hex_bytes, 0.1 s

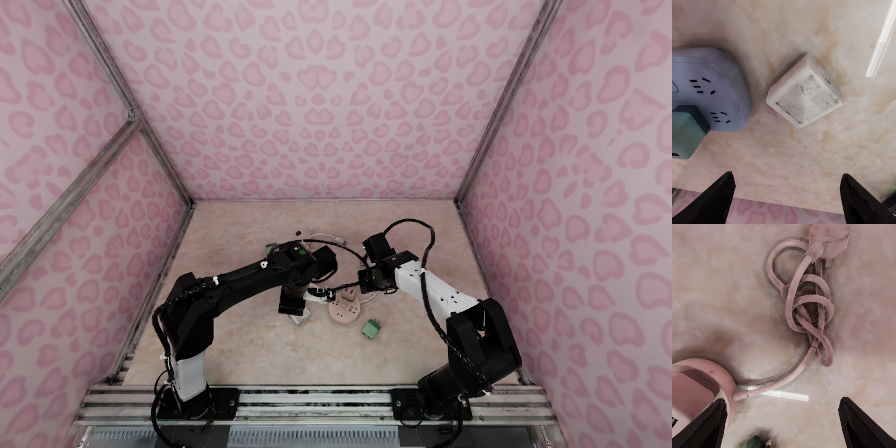R 119 804 427, -5 94 34, 99 0 17, 77. L -140 785 366, -27 95 13, -4 12 -99, 77. Camera 891, -1 77 64, 100 1 0

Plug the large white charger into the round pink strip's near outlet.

8008008008008008002B882A82681B8277E88DF2B5
